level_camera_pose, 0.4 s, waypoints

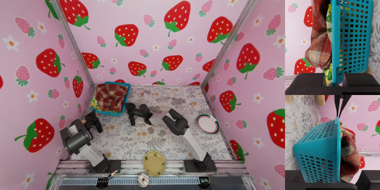R -134 798 557, -95 7 30, -6 -100 4, 39. L -384 783 484, 33 16 93, -2 99 -16, 4. Camera 890, 0 77 64, 100 0 0
R466700389405507530494400504039 L404696371533516593498599484004

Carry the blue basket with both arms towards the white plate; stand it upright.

R468696389405505531495400502039 L404696371534515593497599485000
